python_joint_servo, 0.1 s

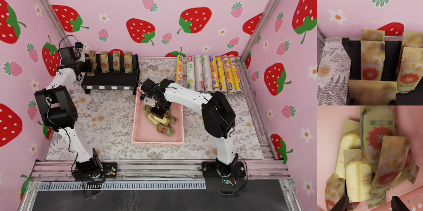R joints 50 116 93 -62 6 -11, 277 -10 80, 14 1 -99, 85 -51 12, 55. L joints 14 112 88 -14 13 10, 546 400 170, 80 -4 -60, -4 -100 0, 32. Camera -167 -3 889, 51 1 -86, -1 -100 -1
right.servo_j([0.875, 2.018, 1.630, -1.086, 0.105, -0.196])
right.gripper.move(0.055)
left.servo_j([0.236, 1.954, 1.541, -0.241, 0.221, 0.176])
left.gripper.move(0.032)

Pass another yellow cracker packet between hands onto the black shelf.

right.servo_j([0.851, 1.916, 1.526, -1.027, 0.037, -0.229])
right.gripper.move(0.054)
left.gripper.move(0.030)
